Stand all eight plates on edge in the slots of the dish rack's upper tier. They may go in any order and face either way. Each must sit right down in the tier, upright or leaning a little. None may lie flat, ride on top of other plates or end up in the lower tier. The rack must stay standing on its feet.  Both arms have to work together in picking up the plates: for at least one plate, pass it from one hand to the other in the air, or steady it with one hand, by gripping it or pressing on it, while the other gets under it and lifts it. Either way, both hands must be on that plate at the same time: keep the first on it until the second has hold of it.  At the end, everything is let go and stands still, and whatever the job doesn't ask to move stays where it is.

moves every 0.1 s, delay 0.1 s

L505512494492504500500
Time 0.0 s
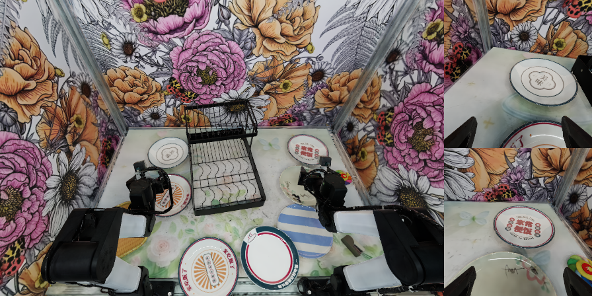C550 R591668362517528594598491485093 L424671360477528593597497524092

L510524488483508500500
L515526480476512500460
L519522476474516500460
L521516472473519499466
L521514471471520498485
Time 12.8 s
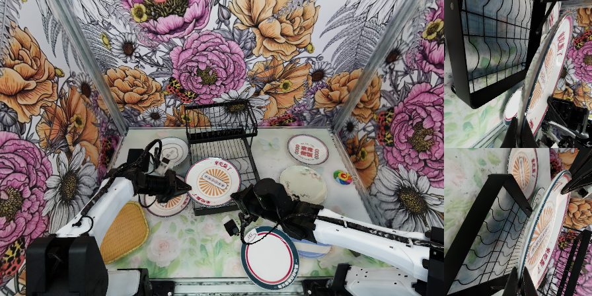C550 R506656326438555555457417534005 L470656332580556521553417517005

R499496502
R499496502
R499496501
R499496501 L500501500500501500526
R499496501 L500501499500501500526
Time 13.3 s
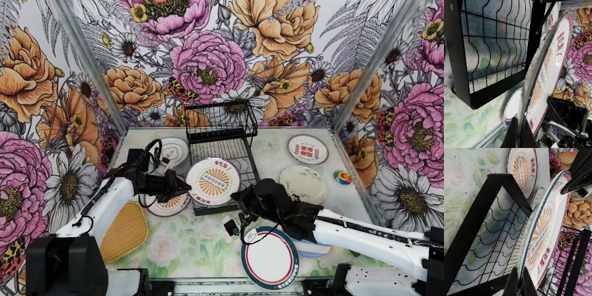C550 R506656326437555556458416535005 L470656333581555521553417516008

R499496501 L499503499499500501518
R498498498502498498496 L496509500497498504500
R498499497502497497496 L489506491495500504500
R499500497502497497496 L482502483494502504500
R499500498502498497496 L472493483497503504500
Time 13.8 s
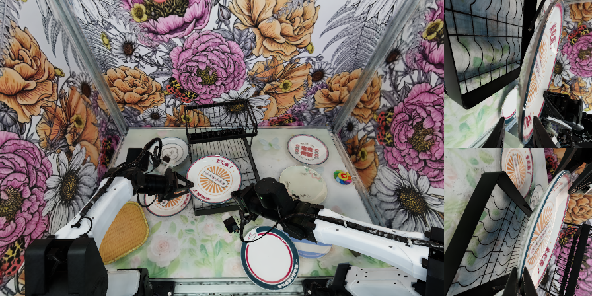C550 R506655327437553557461415537005 L470653331583553520551415512029

R499499498502498497496 L466486485501503504500
R500500499 L476490478513510506511
L489499469523517508511
L499506471517515507505
L501507478509510504500
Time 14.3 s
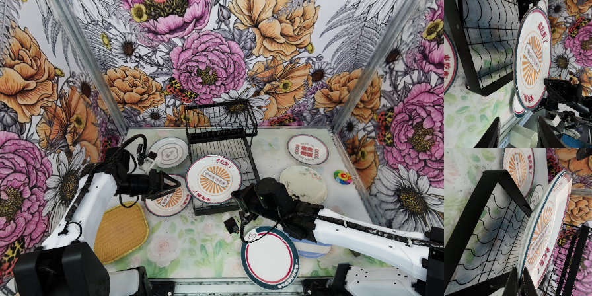C550 R507655327438554557459416534005 L461646326581554524557419488040

L500509488501504502500
R499498499 L499512492496502500500
R499497500 L499512493494500500500
R499496500 L499511493494500500500
R499496501 L499510494494499500500
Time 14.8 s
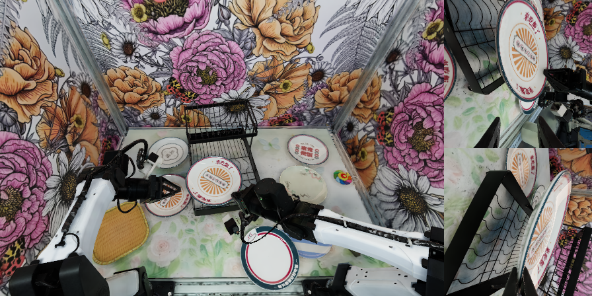C550 R507656327438555557458416535005 L461646324581554523558421481040

R499496501 L499508497495499500500
R501496499491505506496 L504507489509507504500
R503496497482509511496 L510507481523515508500
R503485492471513518496 L516508475535523511500
R502475487464515524496 L519505476544527512500
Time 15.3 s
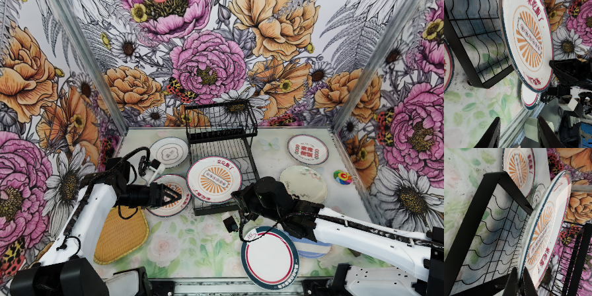C550 R506654326438557555466418546005 L463650318582554520558425468040

R497453482461515529496 L520507481547529513500
R493436479461515533496 L520511484548530512500
R490421482464513535496 L522515486548532512500
R490415486466511535496 L523519487548533511500
R493416499468511534496 L525525486546535510500
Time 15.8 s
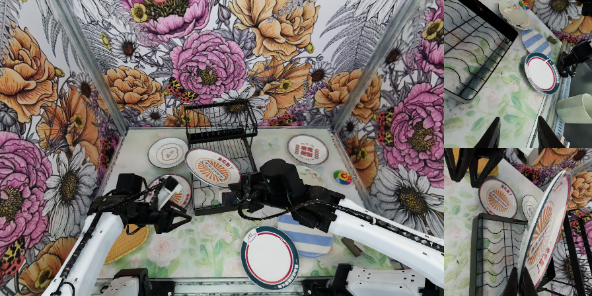C550 R502627322426548546507437577005 L473656306584552514539460417040

R497418510469513532496 L526529485545536509500
R502427529470516529496 L527534482543538508500
R504438543469518527496 L527538480541539507500
R508454557467519525496 L525539479540540507500
R512464565466520524496 L524540479539539507500
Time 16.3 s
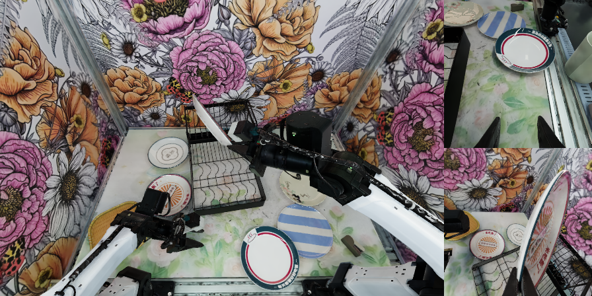C550 R502591335420529553545472584005 L484671292583556491489500401040

R518472570467520525496 L522536482540538506500
R521476572468520525496 L521532485541537505500
R524481567472518526496 L523523494543535503500
R525482563475516526496 L525517500545534501500
R519486556484511523496 L529508507545530498500
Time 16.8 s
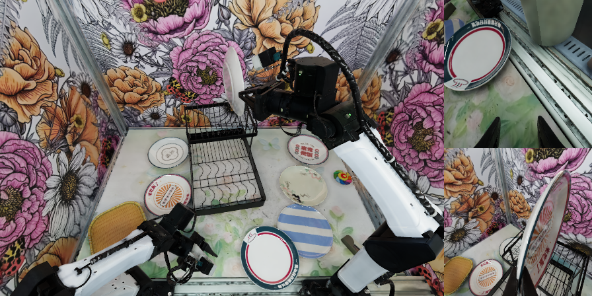C550 R511578362429524566570512570005 L491683280571566475444531423040

R512486553492508520496 L532500512544527496500
R500502538497504514496 L536490518541521493500
R492515526499500510496 L540481522539517491500
R488526518500498506496 L541476524534512489500
R489530515500498505496 L539475523530508488500
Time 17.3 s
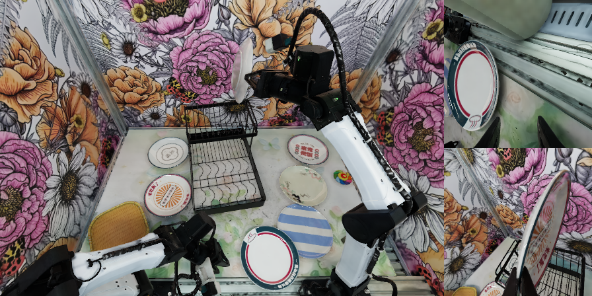C550 R514582381434521572574535557005 L501684278565573481425559471040

R492519508502498504496 L531483520522504491500
R495505503504498504496 L524489516516502493500
R497488498507498505496 L519489514511499494500
R499480496509498505496 L516487513509498494500
R499481495508498504496 L515486512507498494500
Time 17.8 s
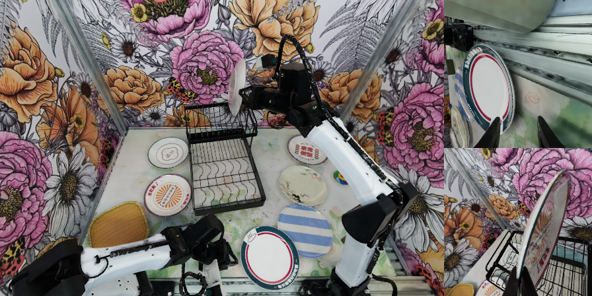C550 R512593385435525571575538555005 L506684280567573486425565484040

R500483494507498503496 L514486511506498495500
R500484493506498503496 L513487511506498495500
R500484493506497503496 L513487511506498495500
R500485493505498503496 L512488510505498495500
R500486494505498502496 L508491507503498497500
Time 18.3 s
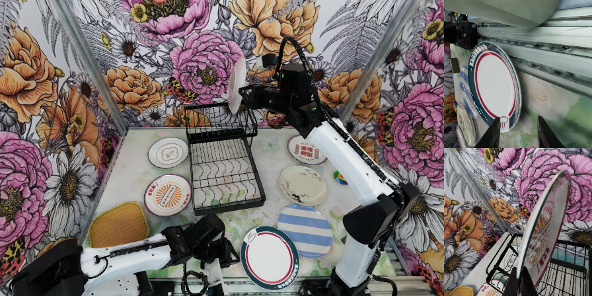C550 R512591384434522572573537557005 L508682282569572490428568487040

R500490496504499502496 L504495504
R500496498 L501498501
R499502501
R499506502
R499508502
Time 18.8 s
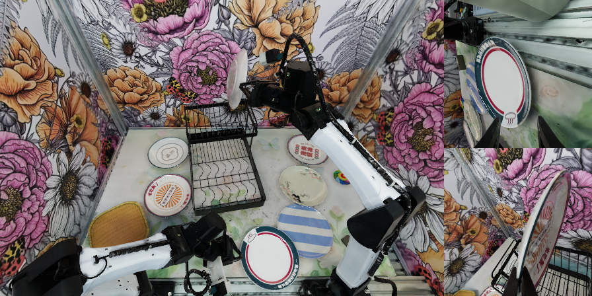C550 R512587383432516572572536559005 L509681283570571492429569487040

R499507502
R499507502
R499506502
R499506502
R499506502
R500506502
R498510501501498498496 L501504499500500499500
R497514500504496497496 L501507499
R496523498506494496496 L504514500501500498500
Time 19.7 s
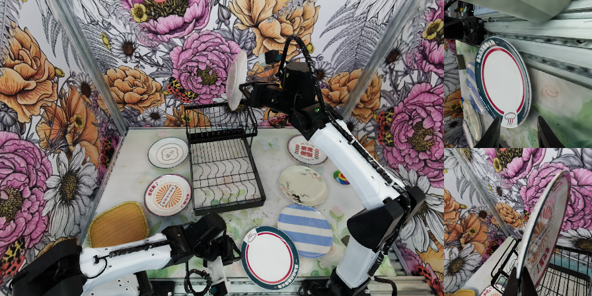C550 R512591383432518571572536560005 L510680283571570492430570487040

R498522494508493496496 L503522499501500498500
R501517491510494497496 L504528499501500498500
R503510489513494498496 L507526500501500497500
R503502491514495499496 L512519503502500496500
R501499495514497500496 L514515504503500495500
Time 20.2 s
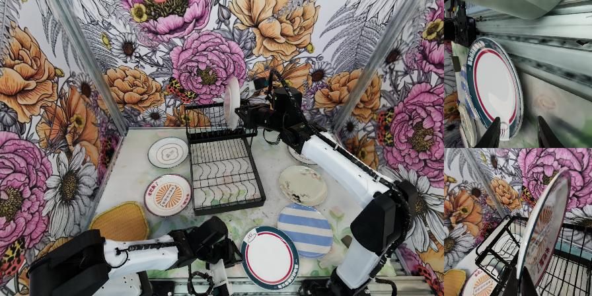C550 R510613382430526566571530564005 L512689283571569491430570488040

R500503496511497497496 L515510505503499496500
R500511497508498493496 L515508504502499497500
R500509497506498493496 L515505504
R499509498504498493496 L516501506
R500506498502499495496 L516497507502499497500
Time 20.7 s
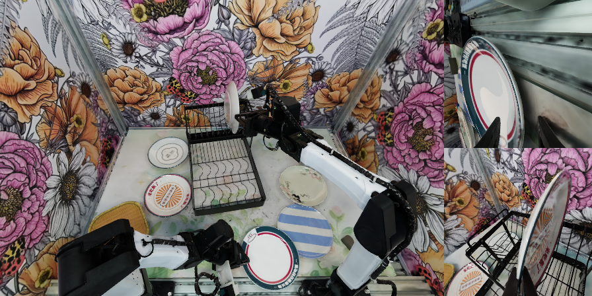C550 R510617382429525566571521568005 L517692283572568491431572488040

R500505498501500497496 L513497506502499498500
R500505499500500498514 L507499503501499499460
R500504499499500498511 L503501502501499499460
R500505498499500498509 L503499503501499498484
R502514497495500497500 L502500504501499499494
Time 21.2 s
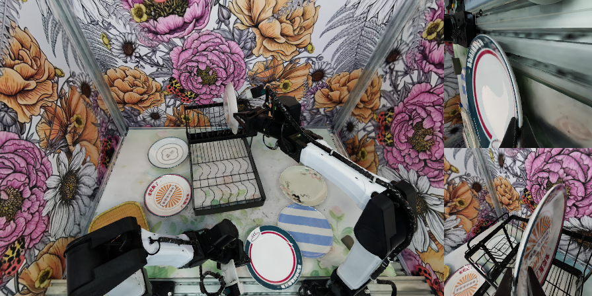C550 R510613382429520567570516570016 L520692284573567492432573489006

R511515488493500497500 L502500504501499499494
R519514479492499497500 L502500503500499499494
R528510473492500497515 L498491500
R532506471493500497515 L494482497498500500494
R530508479494501497508 L501463503499500498494
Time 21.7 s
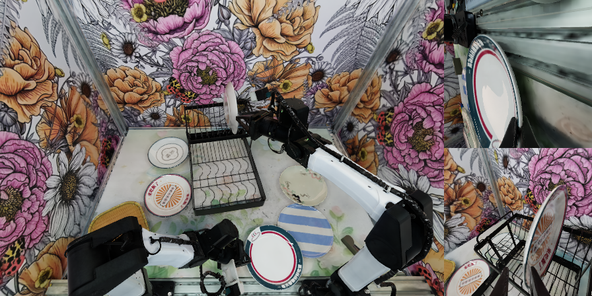C550 R515610373428520567569515570030 L520691283573567492432573489006

R525515486493501497500 L509445509500500496494
R514523495491500496500 L517438515501500493495
R507529500490500496500 L521434517503501490495
R505530502490500496500 L519442514504502488495
R504529502490500496500 L515451509503503489495
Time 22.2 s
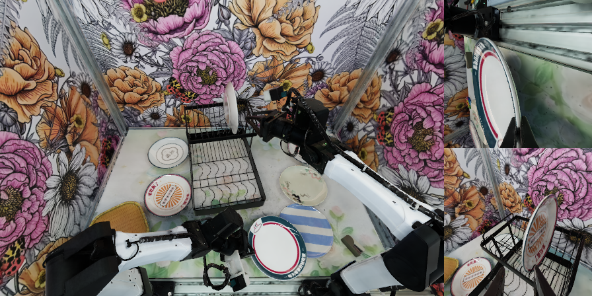C550 R520606369428518567570514571030 L524676289574567494433573487005

R504529503490501496500 L510463503503503490495
R505528503490501497500 L508468500503504491495
R504526503491501497500 L508469499503504490495
R503520503493501498500 L510468500503504489495
R500513502496500499500 L511466501504504488495
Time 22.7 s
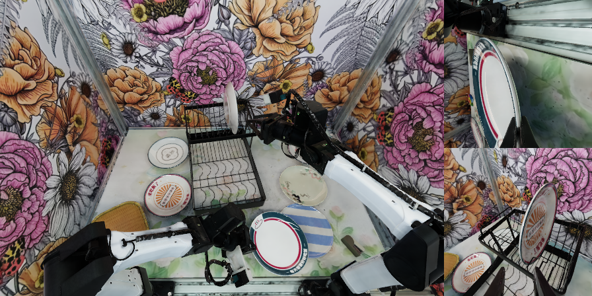C550 R521610369429523567570516569030 L523675289573568494431571485005

R499508502 L512466501504504488495
R499505502 L511468501504504489495
R499502502 L509477501503504491495
L506489500502503495495
R500498500 L503498500501502498495
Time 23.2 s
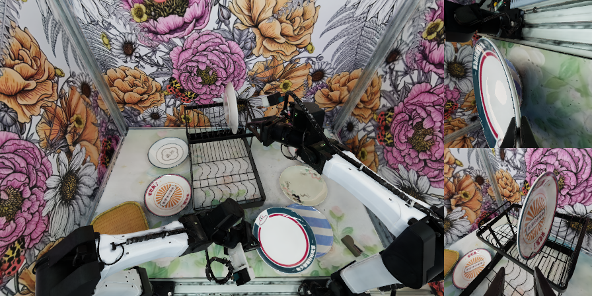C550 R521614370429526566570517569030 L526667290579561493438578489005

R500498500
R500498500
R500498500
R500498500 L501502501
R500497500 L500502501
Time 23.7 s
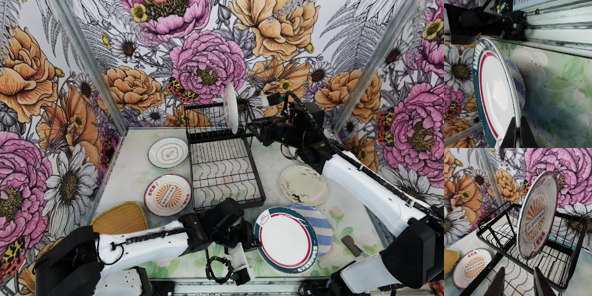C550 R521614370429526565570518569030 L526666289579560493439579490005

R500497500 L500503501
R500497500 L500503500
R500497500 L500503500
R500497500 L500502500
R500498500
R500498500
hold
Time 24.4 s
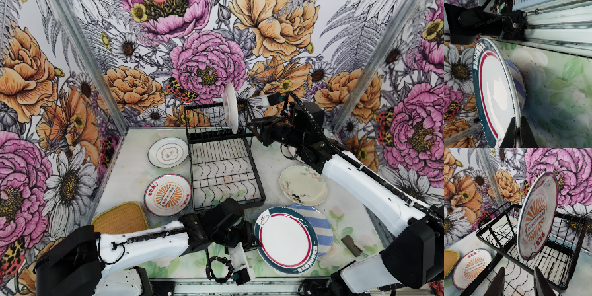C550 R521613370429526566570518569030 L526667289579561493439579490005

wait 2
L489497495492495505495
L479494490484490510495
R511513498496503496500 L466479488474481511495
R522526495493506492500 L456465489468474510495
R536550490487512483526 L451458494464468506495
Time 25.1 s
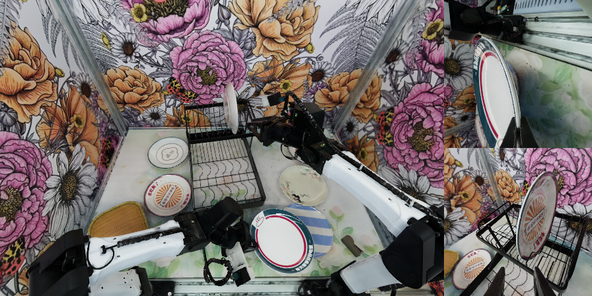C550 R522616370430528566571519568030 L521661288576564492437571470005

R544566484484516476526 L450459498462465504495
R548572480484519470515 L452466500459464502495
R551576479485521466500 L455471500457464501495
R549579485484520465500 L460469504457464497495
R547581491484519465500 L463465506459464493495
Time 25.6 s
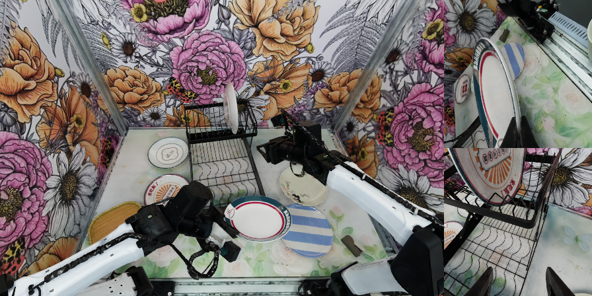C550 R537640365455556569587509549056 L507644293580560503462554425005

R545584490482515464500 L468458512461464489495
R545594486478513463500 L471453516463463486495
R547590471475509459500 L475446525467463482495
R547579458474505457500 L477442532470462480495
R540551450478499459500 L480437542475463478495
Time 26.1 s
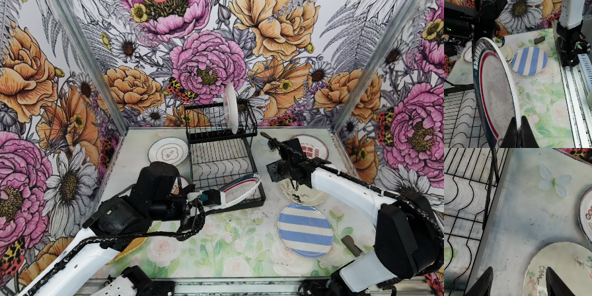C550 R554674360498584555592479534056 L494622305584548526520518404005

R536530447481494462500 L483434550479463478495
R528510453487491468500 L487437560483464478495
R523499459491490472500 L488439567487464479495
R518495468494492479500 L488440573492464478495
R515497476496494484500 L487438577495464478495
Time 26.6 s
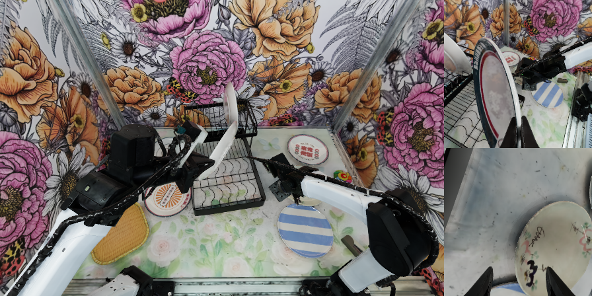C550 R560680346521587544578458546056 L491597327578535552559487420005

R514500482496496488500 L487442575499466478495
R513502485496497490500 L487444573502468479495
R510499488496498492500 L485451569504469479495
R509497490497498492500 L484453566505470479495
R508497490497498493500 L485458564507473480495
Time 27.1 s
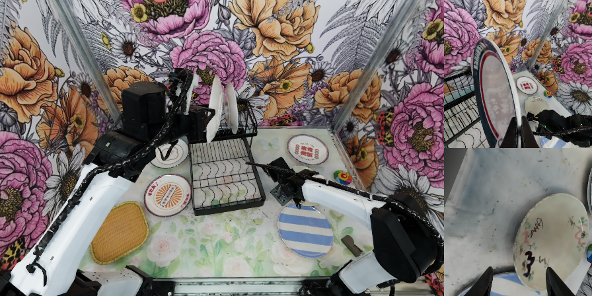C550 R561681344523587544576456548056 L491583354563524574577468445005

R508497490497498493500 L486459563509475481495
R507498491497499494500 L490477552510481485495
R506499493497499495500 L493492541510486488495
R504501495498500497500 L494508529508490492495
R502500498 L495518524506492494495
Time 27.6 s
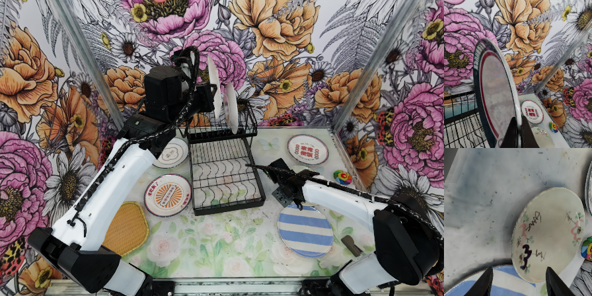C550 R563680342527586542573453550056 L492581371553514583580459456005

L495520520504493497495
L493517517503493498495
L491504512505493498495
L490494509506493497495
R499500501 L489488507507493497495
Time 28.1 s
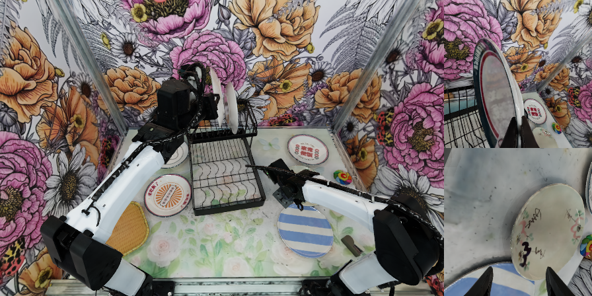C550 R563680341529586541572452550056 L494591376552516584580456458005

L489488506507494498495
L489491506506494498495
L489492506505494499495
L491493504504494499495
L493493502503496499495
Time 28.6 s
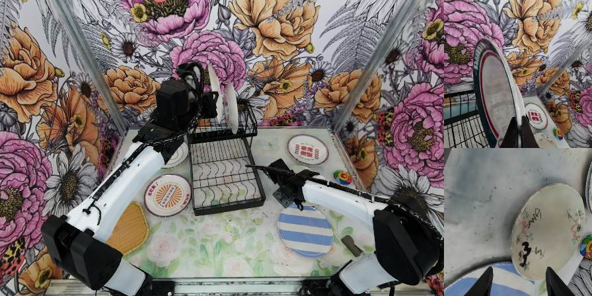C550 R563680341529586541572452550056 L492590377550513586580457459005

L496495500503498500495
L499497498
L500498498
L500497497
L500496497
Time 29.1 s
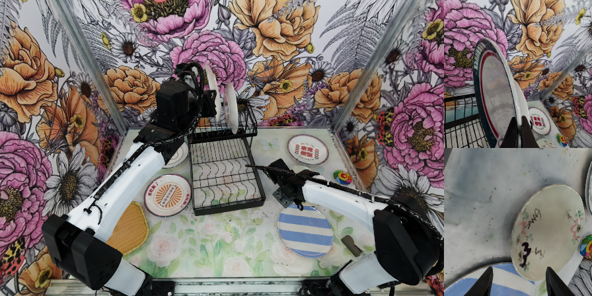C550 R563680341528586542572452550056 L491590378547511587581457461005

L500496497
L500496497
L500496497
L500496497
L500496497
L500496497
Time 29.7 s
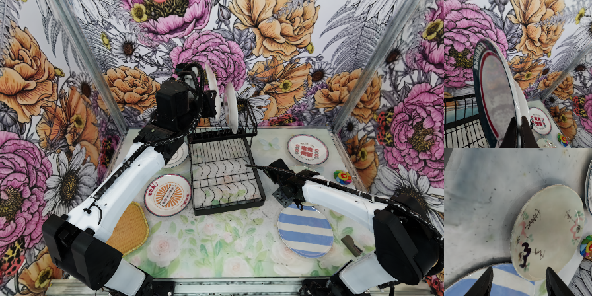C550 R563680341528586542572452550056 L491589378547511587582458461005

L500497498
L500498498
hold
hold
hold
